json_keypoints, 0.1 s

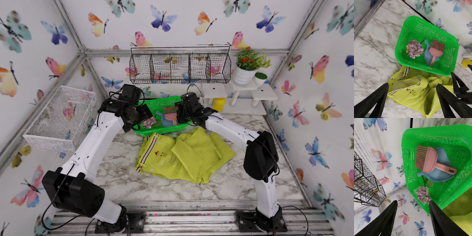R 490 55 199, 69 43 -58, -59 -14 -80, 60. L 382 237 256, 52 1 -86, 45 -85 26, 94. Camera -51 60 798, 63 0 -77, -1 -100 0
{"right": {"points": [407.3, 3.3, 268.7, 513.4, 60.8, 230.6, 466.2, 49.2, 166.5]}, "left": {"points": [320.4, 235.8, 358.7, 408.2, 188.7, 270.8, 356.3, 286.1, 241.0]}}

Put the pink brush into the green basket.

{"right": {"points": [373.5, -13.3, 323.5, 485.5, 44.4, 291.4, 425.7, 29.8, 212.5]}, "left": {"points": [320.6, 236.1, 358.8, 408.4, 188.5, 270.9, 356.1, 286.8, 240.9]}}
